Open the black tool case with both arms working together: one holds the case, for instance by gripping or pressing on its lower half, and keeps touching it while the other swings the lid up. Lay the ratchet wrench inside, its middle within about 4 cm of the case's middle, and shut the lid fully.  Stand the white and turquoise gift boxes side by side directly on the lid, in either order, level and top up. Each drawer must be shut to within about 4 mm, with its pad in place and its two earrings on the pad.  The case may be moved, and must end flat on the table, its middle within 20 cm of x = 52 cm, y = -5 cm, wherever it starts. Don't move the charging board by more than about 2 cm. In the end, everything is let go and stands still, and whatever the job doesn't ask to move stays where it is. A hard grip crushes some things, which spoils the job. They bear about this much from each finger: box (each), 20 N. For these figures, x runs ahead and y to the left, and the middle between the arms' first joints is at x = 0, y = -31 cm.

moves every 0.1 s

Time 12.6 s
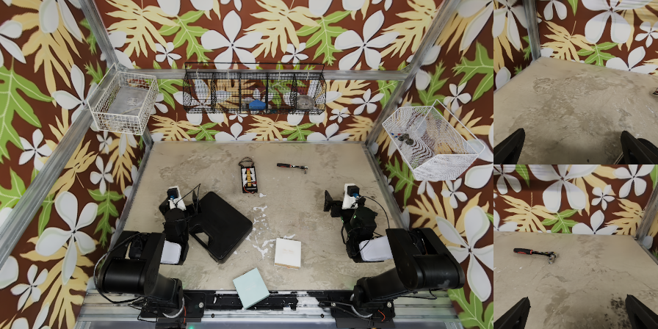C551 R589692371497516599600496503095 L435695367482519596598494520095

L500498498497502503500
L501497496493504505500
L502492490485510511500
L502490487478515515500
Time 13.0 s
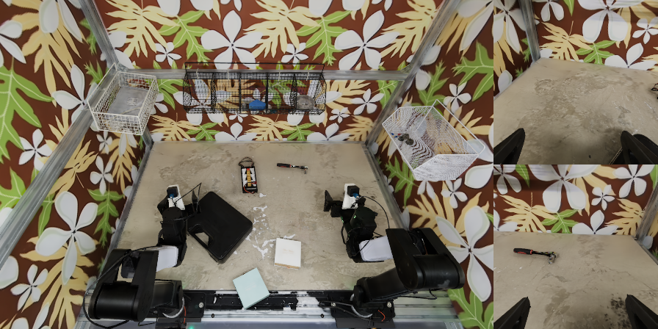C551 R589692371497516599600496503095 L435690365484522596599500516095

L504498481470521519500
L509515475461526520500
L512536468456529518500
L514545463455531515500
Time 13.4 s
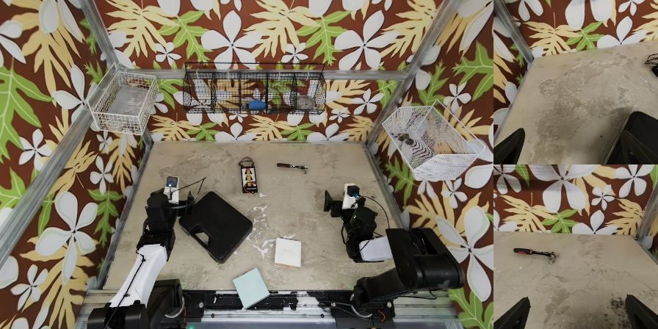C551 R589692371497516599600496503095 L433682362494538592598519499095

L515544459460533509500
L516537459466534504500
L517529459472533499500
L519523460476533494500
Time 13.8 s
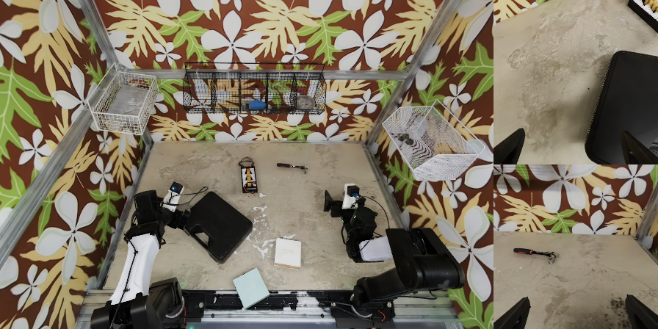C551 R589692371497516599600496503095 L433693351513570570591519463095

L520514462482530491500
L520507464487527488500
L520502470492522488500
L518498476495517489500
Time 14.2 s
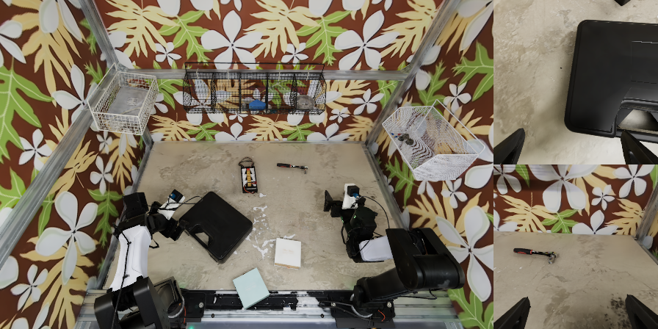C551 R589692371497516599600496503095 L434696343532578554582506443095

L515496485498512491500
L512494491499508493500
L509494495500505495500
L507494497500504495500
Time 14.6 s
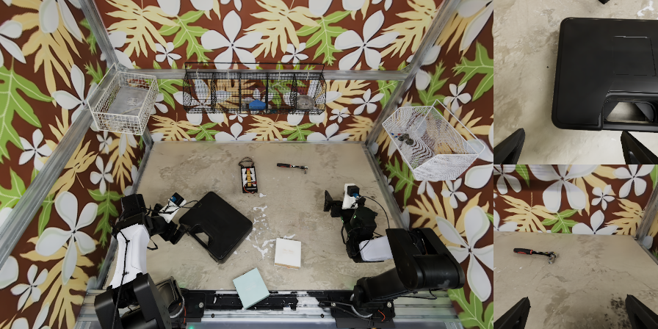C551 R589692371497516599600496503095 L436697341538577551578503437095

L506494498500503496500
L506494498500502496500
L505495498500501497500
L503497498
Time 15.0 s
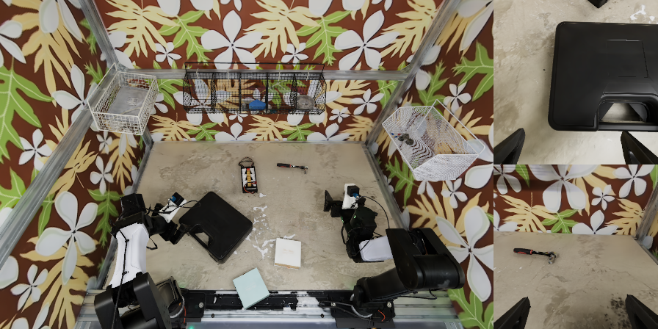C551 R589692371497516599600496503095 L437696340541576550577500436095

L502498499
L501498500
hold
hold
hold
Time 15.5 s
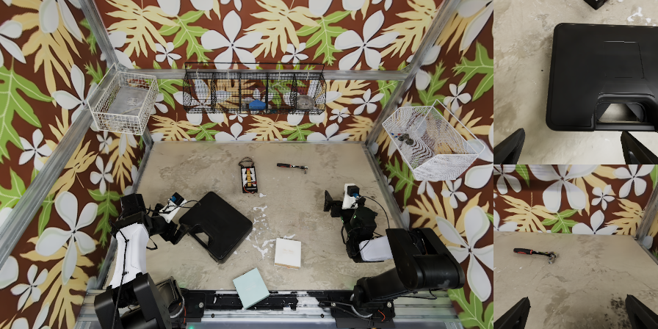C551 R589692371497516599600496503095 L438695340542576550577500436095

hold
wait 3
L501506502
L502512504
L502519506
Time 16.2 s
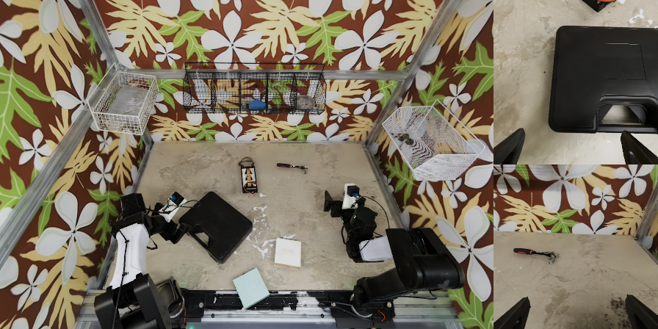C551 R589692371497516599600496503095 L438695341541575551577501436095

L504527506
L504527505
L502523505
L501522506
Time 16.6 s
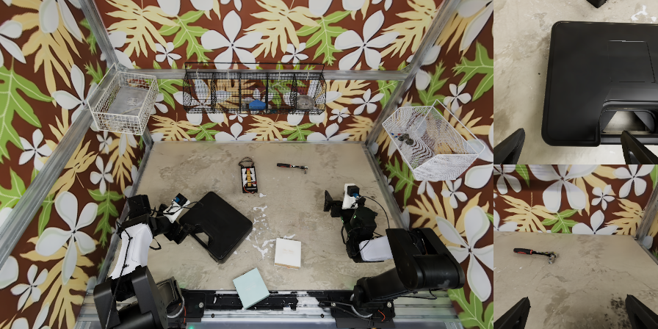C551 R589692371497516599600496503095 L440700343543575551576500435095

L501526506
L501527504
L500524504
L499517503
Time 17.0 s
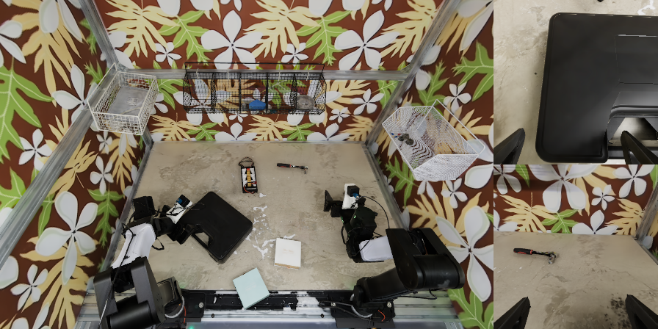C551 R589692371497516599600496503095 L440705344543575551576500436095

L498512501
L498511499
L499511497
L499512496
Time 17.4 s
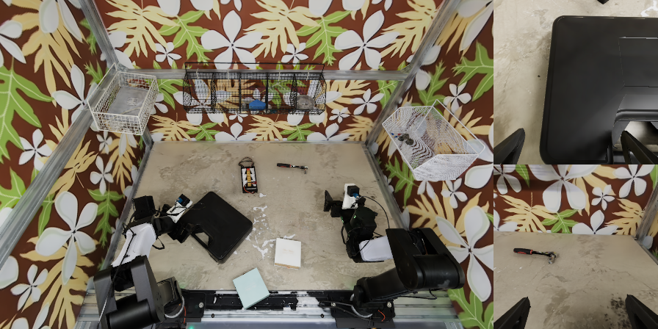C551 R589692371497516599600496503095 L440706346542574552577501436095

L499512495497499501500
L500510496
L500506498
L500502500
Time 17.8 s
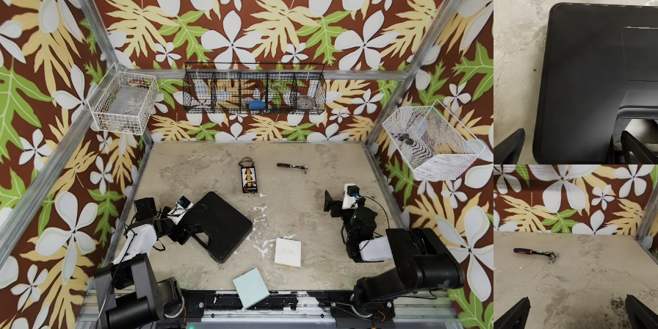C551 R589692371497516599600496503095 L440708344541576550577500436095

hold
hold
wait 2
R492501497499497497493 L500500499500500499493
R484502494498495494493 L500500499500500499493
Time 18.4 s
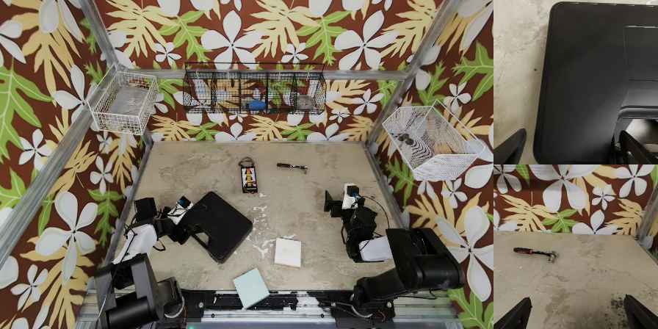C551 R589692371497517599600496504092 L440708345541576551577501436092

R464505486496488487486 L500500500500500499486
R448507480495482481486 L500500500500500500486
R435510473495477474486 L500499501500500500486
R429515470494474469486 L499498502500500500486
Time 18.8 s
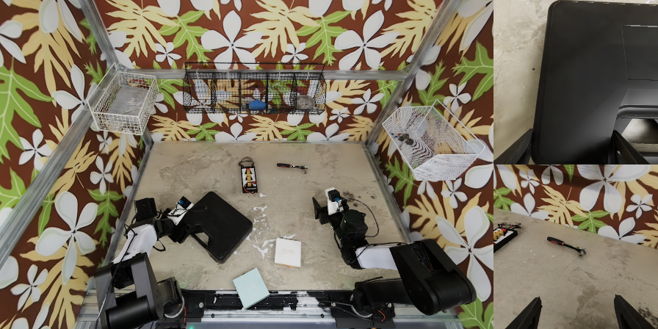C551 R569692365477521595594479527070 L440709344542576550577500436076

R427517467495473465486 L497492507497501503486
R428517468497472462486 L497486513494501506493
R429511471501472461486 L495482521492502508493
R429506473504472461486 L492481526492502508493
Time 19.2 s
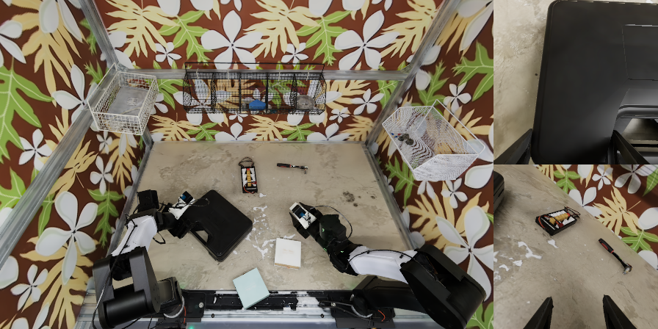C551 R542695354454534582566451557048 L440706348540581544574500433076

R428505473507472461486 L489486529494501506490
R428508472508472461486 L488490530497501503490
R430514472510473460486 L488493529
R431516472512474461486 L489494529500501501490
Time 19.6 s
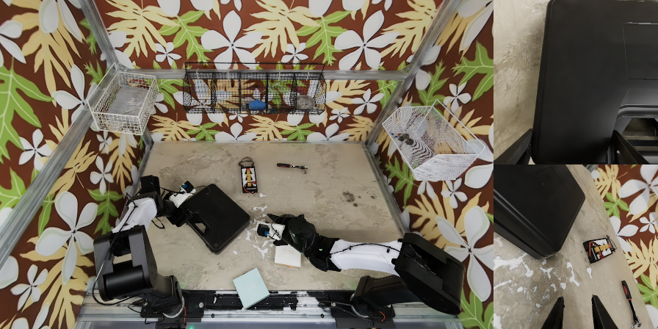C551 R514696344442546568523429567026 L438704357538584539571500430076

R432520473514474462486 L489494530
R432524473516475463486 L489493531501501500490
R438525476517477466489 L489493529
R444525478517479469492 L491492526501501499490
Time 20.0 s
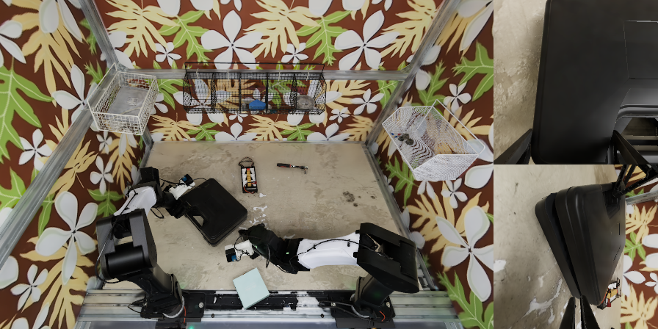C551 R490703334441557558478420556005 L436705364539584537569500428076

R460519485514484475495 L493492518
R472513491511488481500 L494492513
R488507497507494488500 L496492508
R496504500505497492500 L496492507
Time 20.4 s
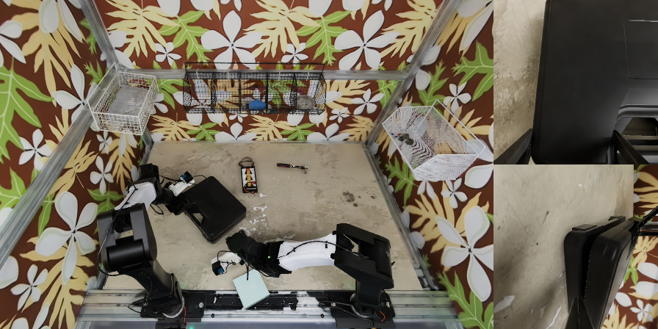C551 R480707330444561556459421545000 L435705367539584536568500427076

R499503500503499495500 L496492507
R498502500502500497500 L496492507
R498501499 L496492507
R497501499 L497493506502498498490
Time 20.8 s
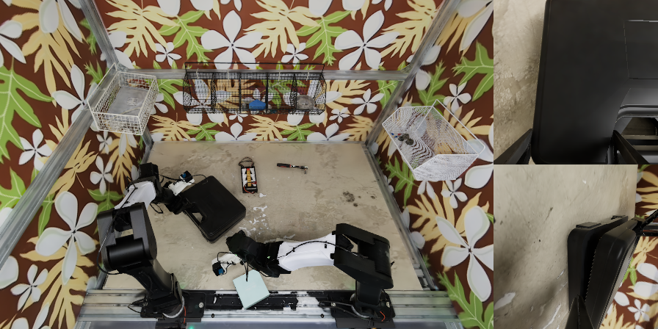C551 R481707330445561557456421543000 L434705367539585536568500427076

R498501499 L498496504503498497490
L499499503504498496490
L500502503506499494490
L502506502507500492490
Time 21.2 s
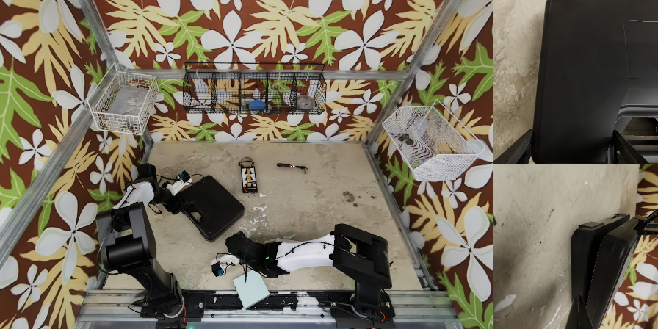C551 R480707330446561557456421543000 L432705368539584538570500428076

L504506502508501492490
L506504502507501493490
L507502502506501494490
L507500503505502495490
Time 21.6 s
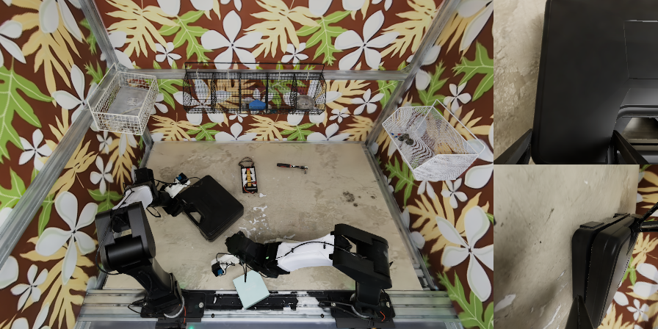C551 R480707330446561557456421543000 L432707367541581541570500429076

L507499503504502496490
L507498503504502496490
L507498503504502496490
L507498503504502496490
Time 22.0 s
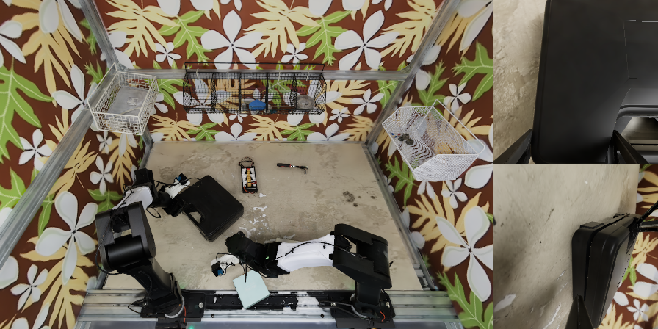C551 R480707330446561557456421543000 L432708367542581542571500429076

L507497503503502497490
L507497503503502497490
L507496502502502498490
L506496502502502498490
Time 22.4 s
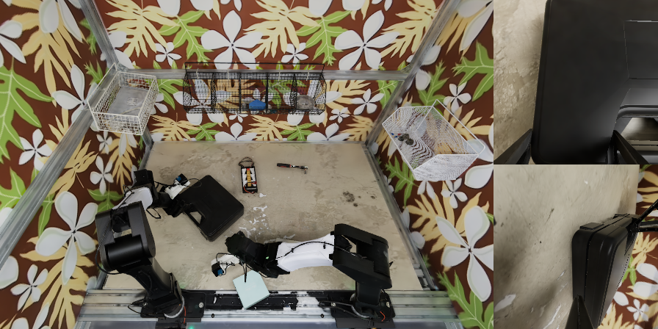C551 R480707330446561557456421543000 L432708368543580542571500429076

L504495502
L504496502
R497502502 L503496501
R495505503 L503496501
R490511507 L501497500502500498490
R486515510500501500500 L500499499
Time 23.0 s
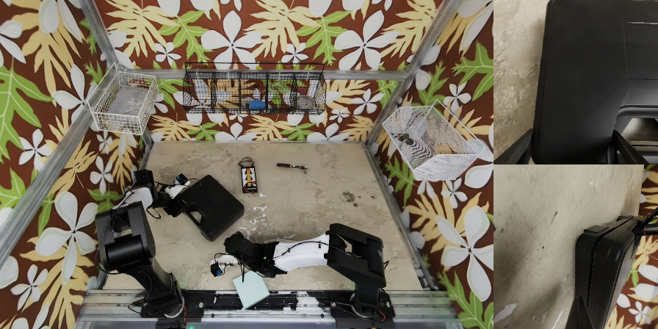C551 R479710331447562557455422543000 L432708368543579543570500429076

R482516514500502501500 L499499499
R482515516500502502500
R484509517500502503500
R486505517500502503500 L500499498
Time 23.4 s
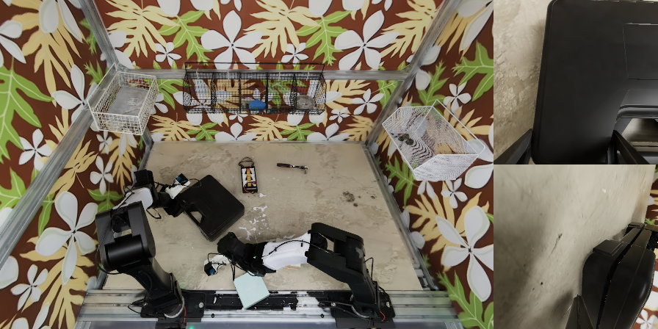C551 R473717333448563557454423544000 L433708368544578544570500429076

R489500516501502503500 L499500498
R490498515 L499500498
R493498511 L499500498
R494498510 L500500498
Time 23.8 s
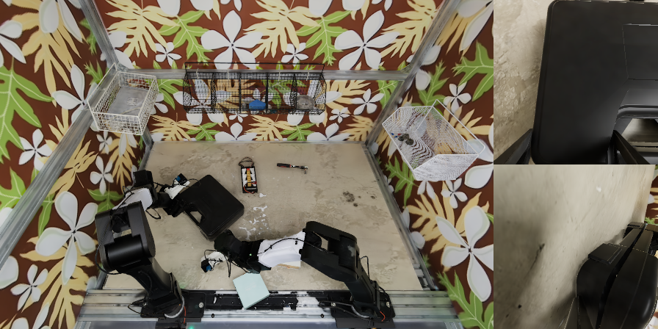C551 R470718336448563558455422544000 L432708368544578544571500429076

R496497510 L501500498
R496496510 L502500497
R497495509 L501500497
R497495509 L501501497
R497495510500501503500 L501501497
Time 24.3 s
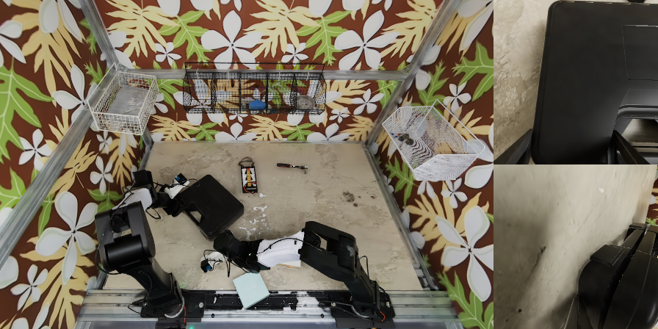C551 R470718336448563558454423544000 L432708368544578545571501429076

R497495509500501503500 L501501497
R497495509500501503500 L500501497
R497495508501501503500 L500501497
R498494508501501503500 L501501497
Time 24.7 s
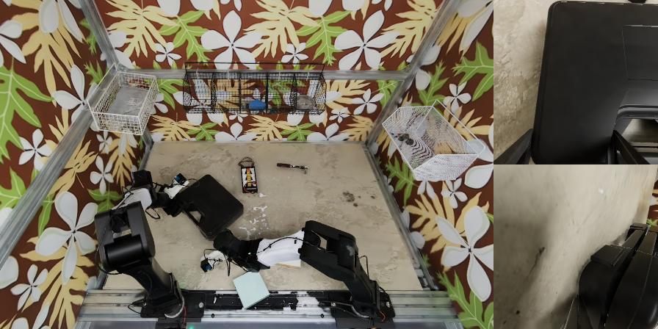C551 R470718336448564557454423544000 L432707368544577545571501430076

R498494508501501503500 L501501497
R498494508501501503500 L501499498
R498494508502502503500 L501497499498500502490
R498494508502502503500 L502491501495500504490
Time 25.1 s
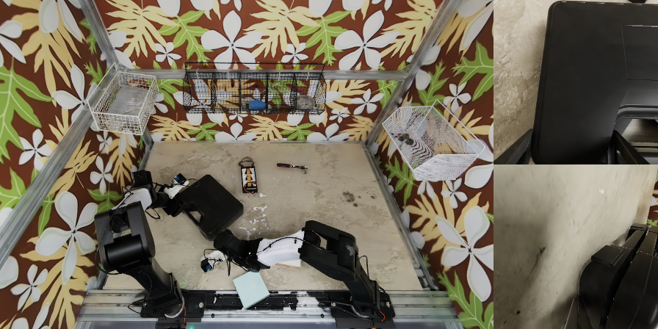C551 R470718336448564556454423544000 L432707368544578545571501429076

R498494508502502503500 L502486503493500507490
R498494508502502503500 L503481505490500510490
R498494508502502503500 L503479506489500511490
R498494507502502503500 L503477506488499512490
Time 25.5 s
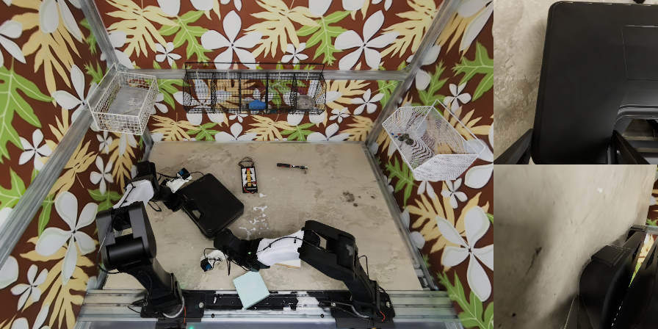C551 R469718337447563557454423544000 L433702370538584539569502428076

R499494506 L503478505486498513490
R499495504 L502482503486497512490
R499495502 L502486502485497511490
R499495501 L500492500487496509490
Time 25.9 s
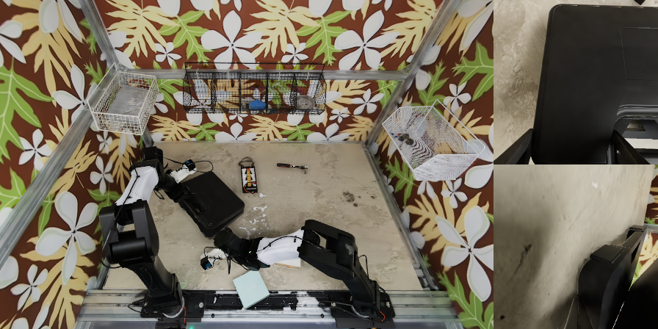C551 R469718338447563557456422544000 L435694373529591530568503427076

R500494501 L499495498489496507490
R501490499 L497498497492496505490
R503485497 L497500497494496504490
R508478492 L498502497494497503490
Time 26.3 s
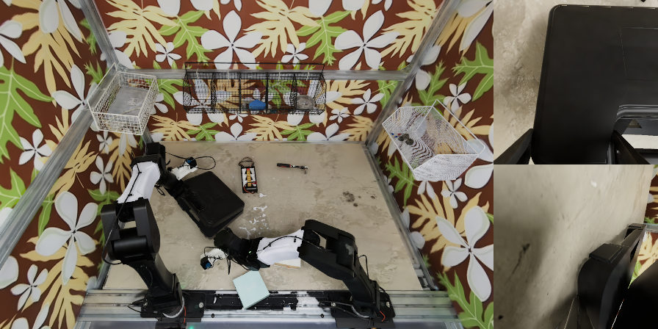C551 R469718338447562558456422544000 L435693373526593528569502427076

R512471486 L498502497495498503490
R515467483 L498502497495498503490
R516470481 L498501499496498503490
R511483484 L498501501497498503490
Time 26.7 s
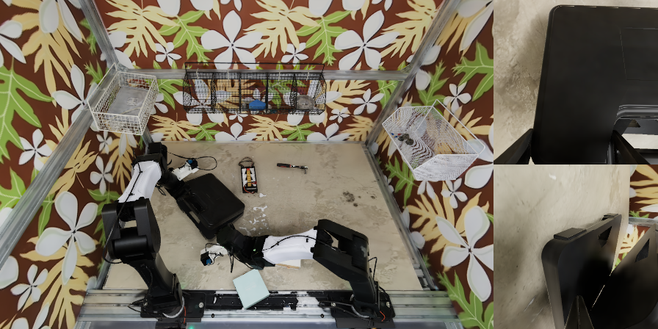C551 R471706339446557562462418542000 L436693372525594524568501427076

R508501485496498495500 L496501502498497502490
R503515490495497493500 L495502502499497501490
R497517495495496492500 L495502502499497501490
R493521499495496493500 L495502501
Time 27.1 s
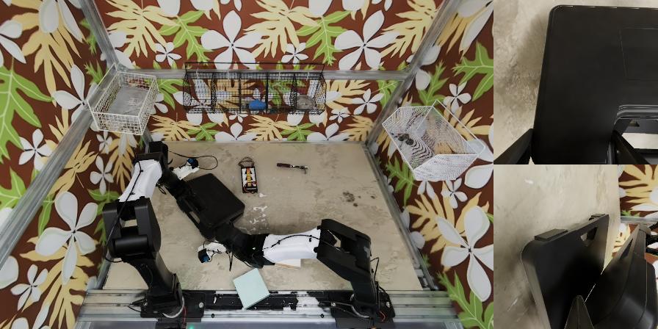C551 R470702340445555563464416541000 L436692372524594524568501427076

R494528498494496491500 L496502501
R498531496494496492500 L497505499501499499490
R500531492495495493500 L498506498
R502528488495495494500 L497511495504500496490
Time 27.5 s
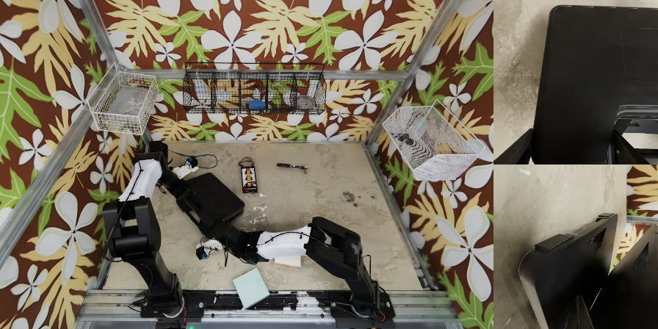C551 R467707343447557563463418542000 L435693373524594524570501428076

R502527485495495494500 L496516492506500493490
R503524483495495494500 L496519489508501492490
R503520483495495494500 L496519489508501492490
R503516484496495495500 L497515490506502494518
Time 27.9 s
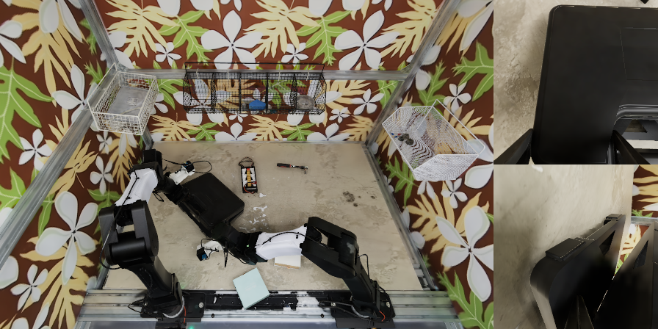C551 R467711343447558562461419543000 L434697371532589532571500430078

R503513485496495495500 L499512491504502496518
R503511486497496496500 L499508492503503499513
R503511485497495496500 L495505495503502504500
R504511487497496496500 L493500494502502505500
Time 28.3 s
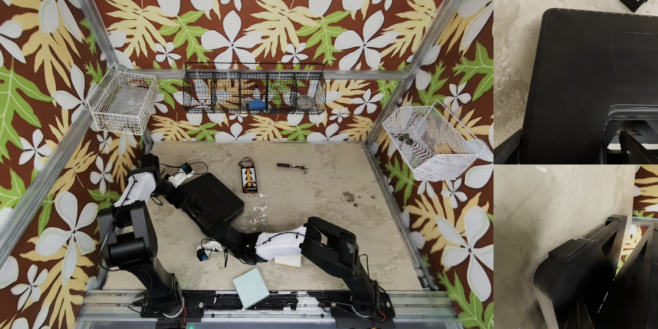C551 R467711343447558562461419543000 L435698370538587533571495430093

R504510489497497496500 L493496494502502506500
R504508491497498496500 L492487492502500504500
R503505493498498497500 L492478490501498503500
R503505494498499497500 L494474483498487495493
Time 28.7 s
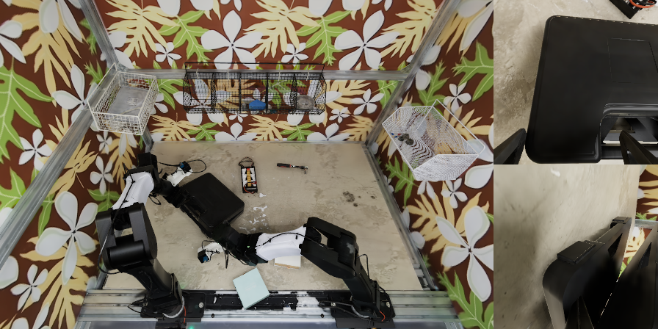C551 R468713342447560560459420543000 L435694369540585534573493432091

R503504495498499498500 L497474477494477487493
R503504495 L501485467487463475486
R503504495 L505499460481453465486
R503504495 L508516457476447457486
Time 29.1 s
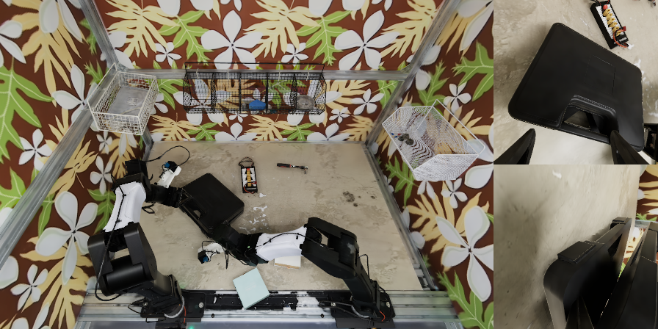C551 R468713342447560560459420543000 L437687361549578540585468458075

R503505496 L508523463475445453486
R503505498 L505526473476449454486
R502505498 L502527481478453456486
R502505499 L499522491484464467487
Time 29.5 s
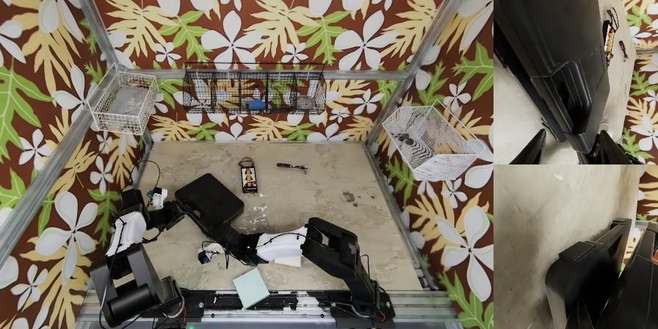C551 R468712341447560559458420543000 L443694346563560550556421525052

R502505499 L497518496489474477492
R502505499 L494510503496485490500
R502505499 L492508504500491499500
R502505499 L492508503502495505500
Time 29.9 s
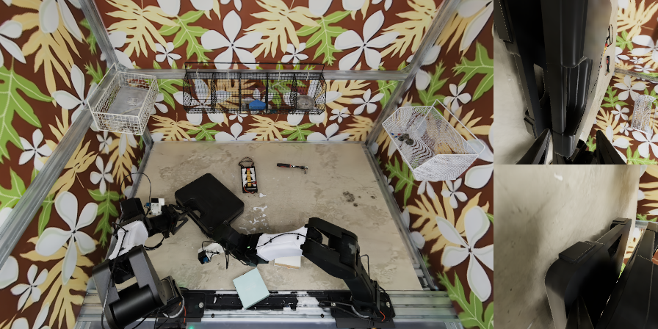C551 R468712341447560559458420544000 L444695346566552555534415540047

R502505499 L492511501502497507500
R501504499 L492513499502498508500
R501504499 L492514498501499509500
R501504499 L493513498501499509500
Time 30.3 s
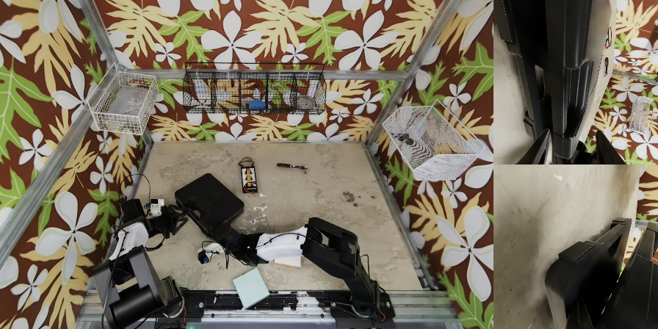C551 R468712341447560559459420544000 L444696346565551556533414540047

R501504499 L493509500501499508500
R501504499 L494507500501499507500
R501504499 L496504500500499505500
R501503499 L498502500
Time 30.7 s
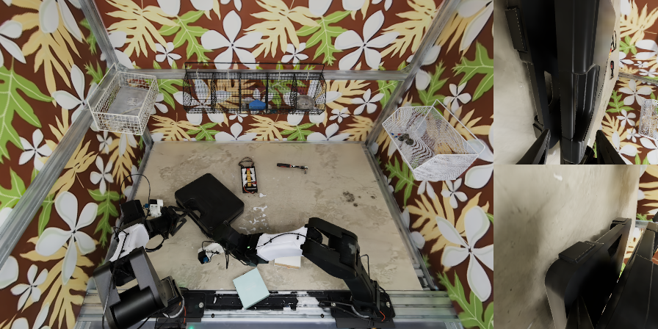C551 R468712341447560559459420544000 L442697346561555558539416539047

R501504499
R501503499
R501503499
R501504499
R501503499 L503501501
R501503499 L504503502
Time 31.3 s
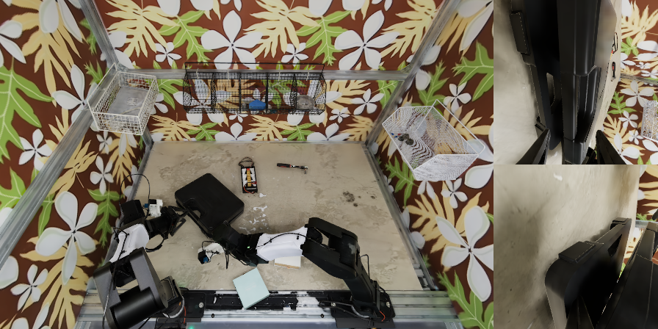C551 R468712341447560559459420544000 L442698346560555558540417539047

R501503499 L506506505
R501504499 L508509507
R501503499 L510511510
R501503499 L510512513
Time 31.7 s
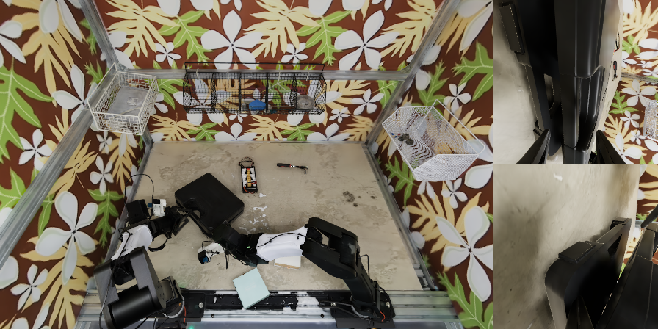C551 R468712341447560559459420544000 L445700348560556557540417538047

R501504499 L509511514
R501503499 L508509514
R501504499 L506501513500498499489
R501504499 L505495511500498499489
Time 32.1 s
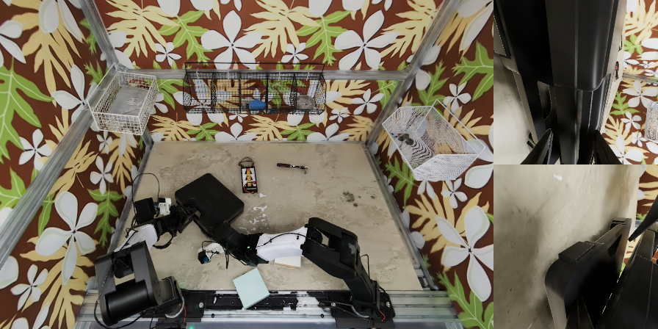C551 R468712341447560559459420544000 L448703350561556557540417539039

R501503499 L505483512498498500489
R501504499 L507472513497498502494
R501503499 L510458518496499504500
R501503499 L513449521497499505500
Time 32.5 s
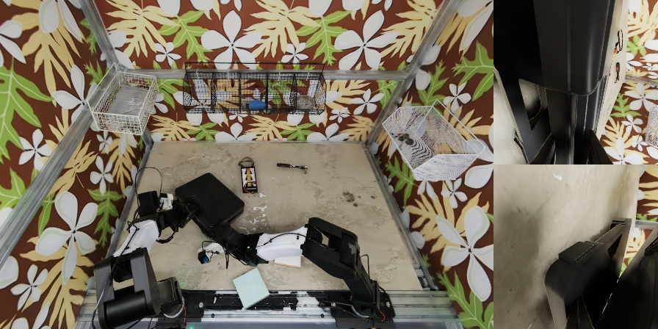C551 R468712341447560559459420544000 L450696353558560554543420543031

R501503499 L518447525496499505500
R501503499 L520451524495498505500
R501504499 L522457525493497505500
R501503499 L523464526491497505500
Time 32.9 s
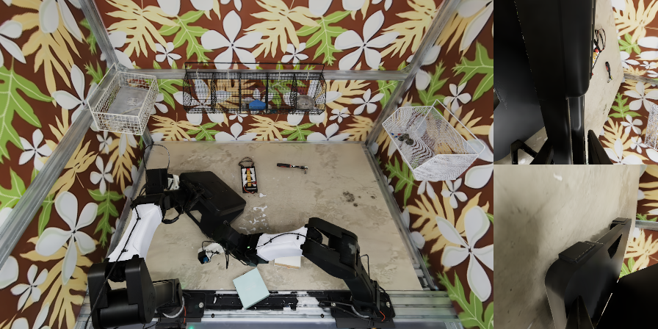C551 R468712341447560559459420544000 L458680361555565552549424543031

R501503499 L525472528490496505500
R501503499 L526476530490496505500
R501504499 L528481531490495506500
R501504499 L528484532491495506500
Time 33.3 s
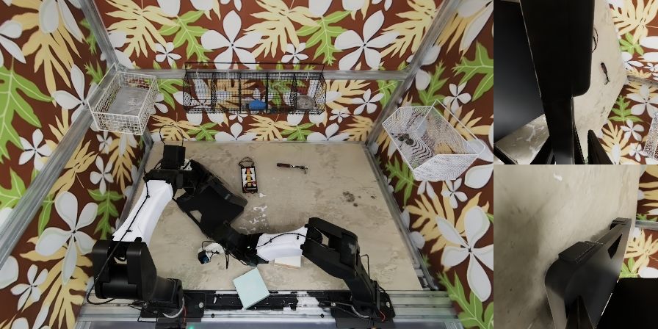C551 R468712341447560559459420544000 L468672371551572547554431548031

R501503499 L525489528492495505500
R501504499 L521493524492495505500
R501503499 L513498516493496504500
R501503499 L508500511495496503500
